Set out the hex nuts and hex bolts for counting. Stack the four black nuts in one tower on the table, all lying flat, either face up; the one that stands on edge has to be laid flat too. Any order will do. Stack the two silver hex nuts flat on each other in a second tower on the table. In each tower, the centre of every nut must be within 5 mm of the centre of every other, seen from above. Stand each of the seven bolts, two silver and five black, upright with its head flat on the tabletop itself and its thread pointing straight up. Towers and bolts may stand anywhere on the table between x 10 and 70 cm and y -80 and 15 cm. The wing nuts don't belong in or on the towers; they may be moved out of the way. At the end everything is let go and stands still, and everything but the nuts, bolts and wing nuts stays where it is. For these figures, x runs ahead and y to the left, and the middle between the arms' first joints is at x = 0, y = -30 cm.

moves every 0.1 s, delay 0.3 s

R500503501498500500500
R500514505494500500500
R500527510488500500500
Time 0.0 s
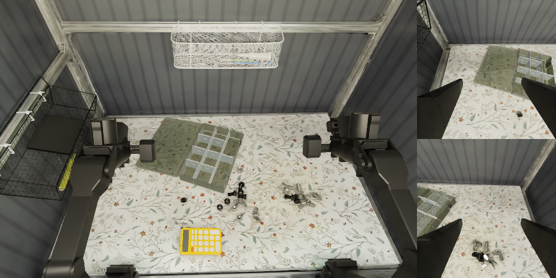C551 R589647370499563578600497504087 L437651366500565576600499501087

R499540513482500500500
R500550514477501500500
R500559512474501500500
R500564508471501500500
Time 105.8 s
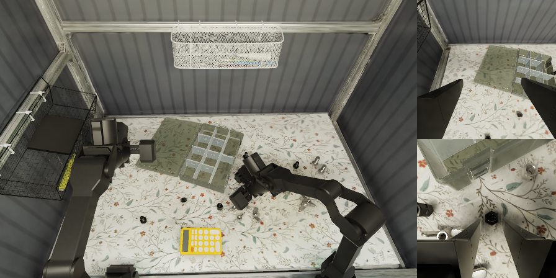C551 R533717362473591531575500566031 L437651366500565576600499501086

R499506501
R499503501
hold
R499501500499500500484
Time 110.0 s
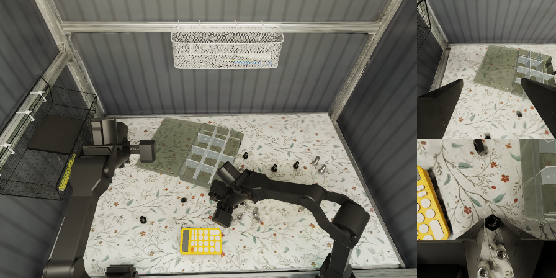C551 R509714346461591515536500593029 L437651366500565576600499501086

R502487499
R504479499
R505474498
R512467514500503500511
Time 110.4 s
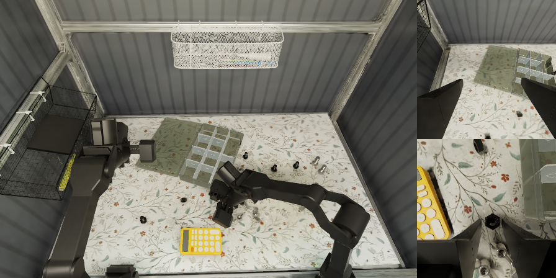C551 R509713346462591515537500593030 L437651366500565576600499501086

R519464529500506499511
R513477523500505500507
R504491508
hold
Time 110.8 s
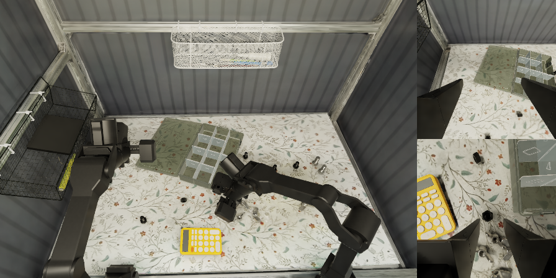C551 R512702349462591516539500592039 L437651366500565576600499501086

hold
hold
hold
R504503510500502500500
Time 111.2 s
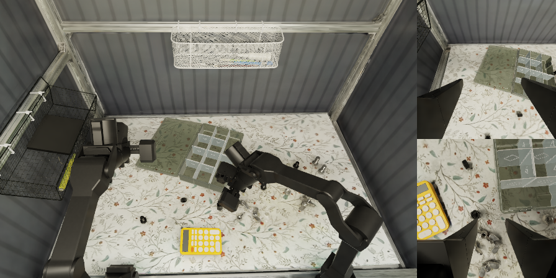C551 R514698353462591517541500591040 L437651366500565576600499501086

R516509535500508500500
R532516562500515500500
R546521576500519500500
R549522569500517500500
R537516546500512500500
R516507519500505500500
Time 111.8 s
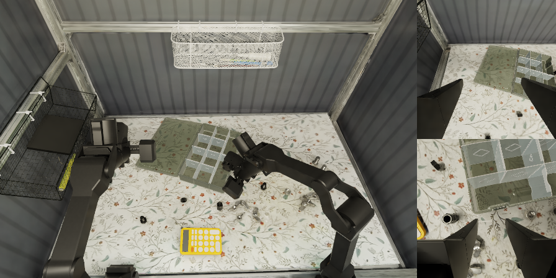C551 R523703370465591521554501584040 L437651366500565576600499501086

R502501504
hold
hold
hold
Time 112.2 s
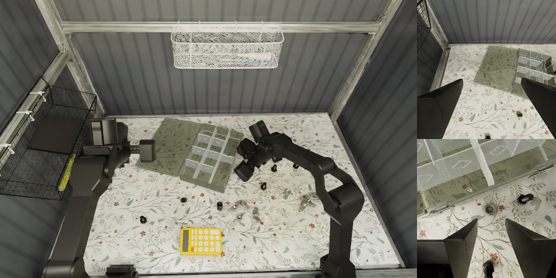C551 R536708385469591526565501576040 L437651366500565576600499501086

hold
R498505501500502500493
R497509502501505500493
R497512503500504500500
R496512503500501500505
R496512503
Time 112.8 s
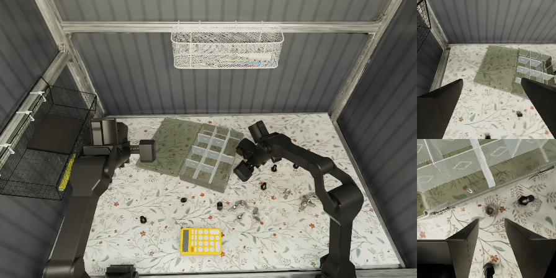C551 R535709386469591527566501575032 L437651366500565576600499501086

R496512504
R496512504
R497511504
R498507502
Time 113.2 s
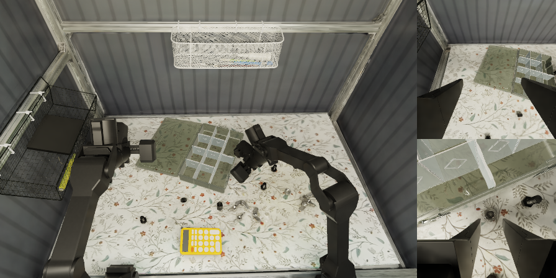C551 R533714387469591528568500573032 L437651366500565576600499501086

R498505502
R498506502
R498506502
R498505501
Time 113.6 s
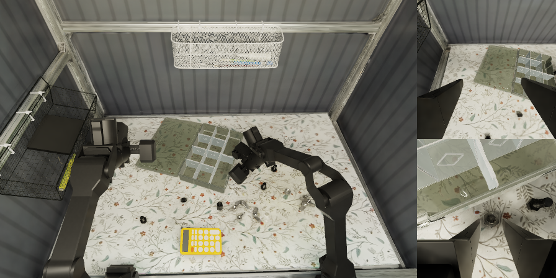C551 R532718388470591528568500574032 L437651366500565576600499501086

R499502501
R500502501
R500501500500501500485
R500500500500501500485
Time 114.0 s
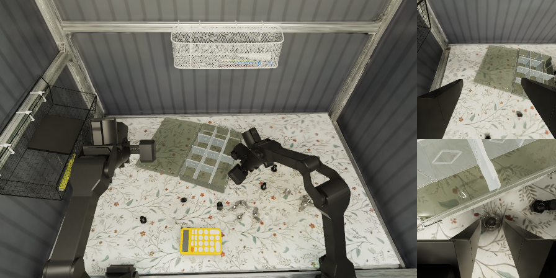C551 R532720389470591528568500574032 L437651366500565576600499501086

R501501500500500500494
hold
hold
hold
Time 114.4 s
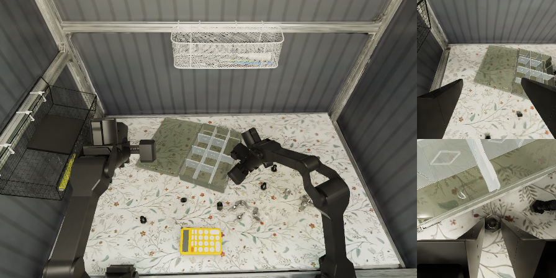C551 R531720389470591528568500573021 L437651366500565576600499501086

R500495499500500500506
R503490498
R503482497
R503476498
R502485499
R501494500
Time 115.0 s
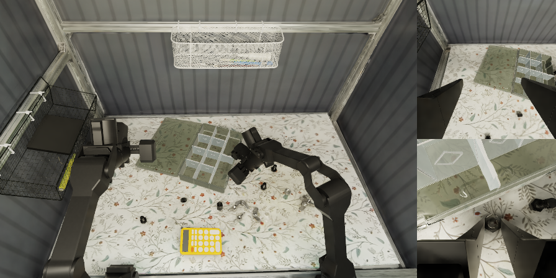C551 R532718388470591527568500573021 L437651366500565576600499501086

hold
hold
R507500499
R525498495500498499500
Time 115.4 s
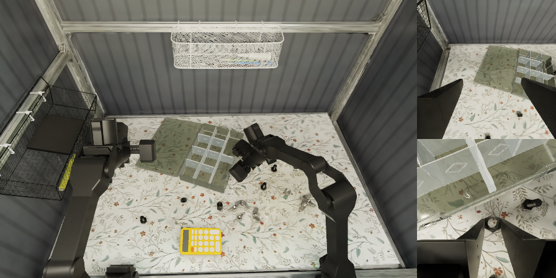C551 R533713388470591528568500573021 L437651366500565576600499501086

R548497488499496498500
R564497479499495498500
R570498469499495499500
R569500460500495499500
R561502456500494500500
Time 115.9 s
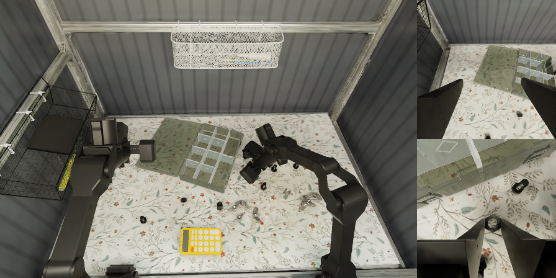C551 R545712384470592526566500575021 L437651366500565576600499501086

R549503456500495501500
R535503464501496501500
R520503477
R507501491
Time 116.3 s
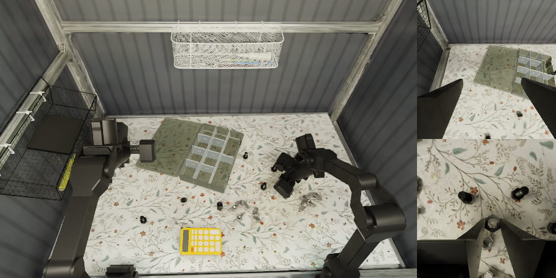C551 R571712369469592523560500580021 L437651366500565576600499501086

R501500498
hold
hold
hold
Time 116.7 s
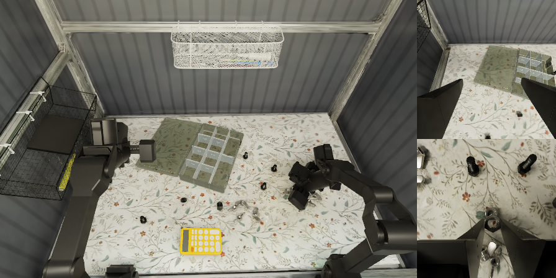C551 R579712360467592523558500582021 L437651366500565576600499501086

R498502501
R497504502
R496506503
R496507503
R496506504
R496506504
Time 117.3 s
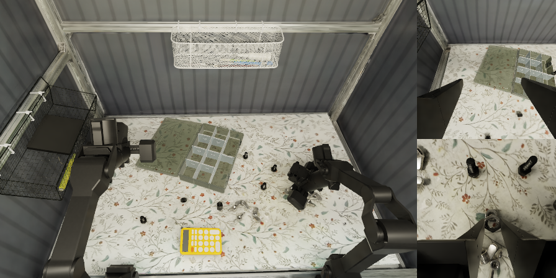C551 R578713361467591523558500582021 L437651366500565576600499501086

R498506502
R500505501
R500504500
R500503501
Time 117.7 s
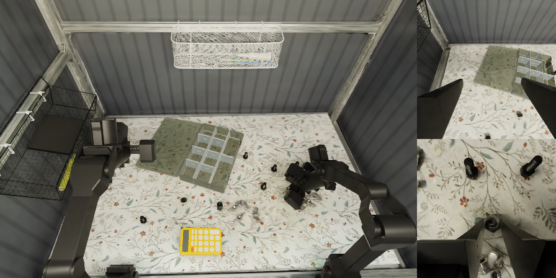C551 R576716362467591523558500582021 L437651366500565576600499501086

R500502500500500501514
R500501500500500500511
R500499500500500500507
hold
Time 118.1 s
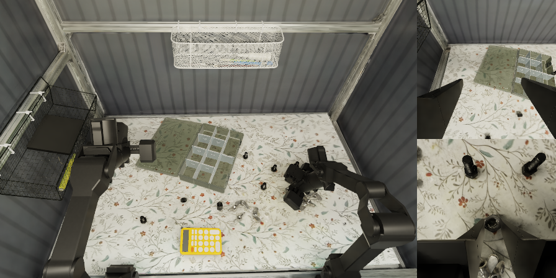C551 R576717363467591523558500582023 L437651366500565576600499501086

R501493499500500500505
R502488499
R503480498
R504474498
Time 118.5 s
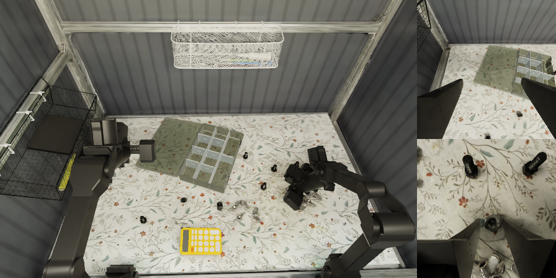C551 R576717362467591523558500582033 L437651366500565576600499501086

R488471497502492498510
R472472496502484496510
R464472495502480495506
R465472495503480495500
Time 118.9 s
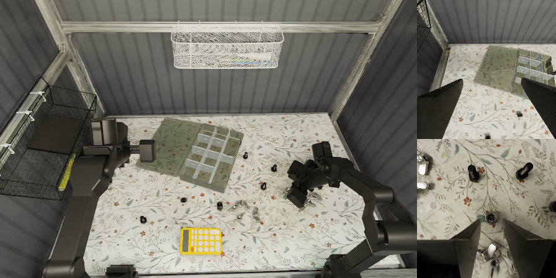C551 R577709361467591523557500582034 L437651366500565576600499501086

R465472496503481495500
R465472496503481495500
R465472496503481495500
R465473495503481496500
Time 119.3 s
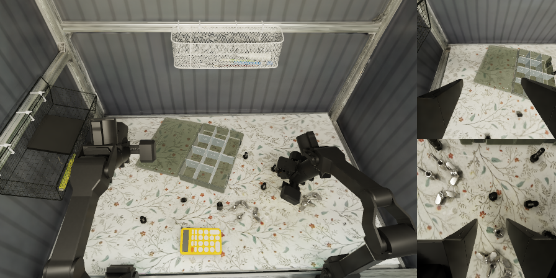C551 R563697360467593517533494594041 L437651366500565576600499501086

R480484497502489498500
R493495499501496499500
R502501501
hold
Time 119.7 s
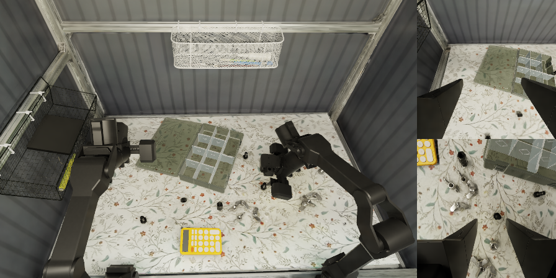C551 R549687358469594513508489599041 L437651366500565576600499501086

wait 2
R497501501501498499500
R490502505503492497500
R480504509505484493500
R468507512508475490500
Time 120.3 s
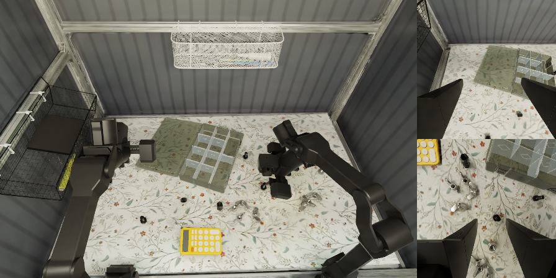C551 R548686358469594513506489599041 L437651366500565576600499501086

R458510513510469488500
R448513512512463485500
R439516509514459484500
R432519503514457483500
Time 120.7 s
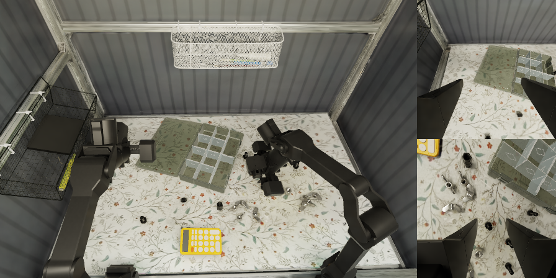C551 R539689362476596513480482596041 L437651366500565576600499501086

R429521496514457483500
R428522489515457483500
R430523482515458483500
R434524477513461484500
